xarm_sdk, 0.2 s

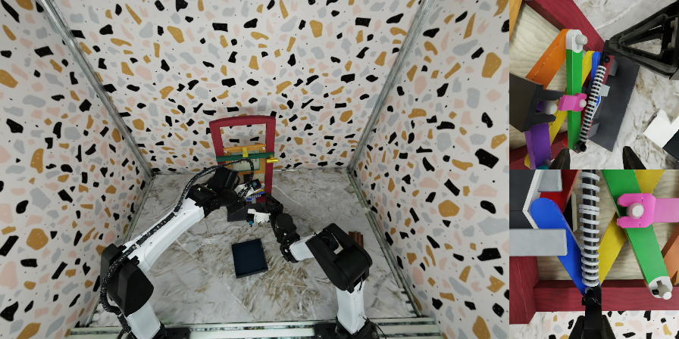R 454 -79 158, 97 25 1, -1 0 100, 11. L 411 27 225, 53 -37 -76, -83 -39 -39, 40. Camera -43 -27 865, 68 0 -73, -2 -100 -2
right.set_servo_cartesian([454.3, -79.4, 157.8, 89.7, 0.2, 104.2])
right.set_gripper_position(104)
left.set_servo_cartesian([411.0, 26.7, 224.9, -152.9, -31.1, -79.7])
left.set_gripper_position(363)

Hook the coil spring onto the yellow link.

right.set_servo_cartesian([454.9, -77.5, 150.3, 90.7, 0.7, 104.2])
right.set_gripper_position(0)
left.set_servo_cartesian([411.0, 26.8, 224.9, -153.0, -31.1, -79.6])
left.set_gripper_position(369)
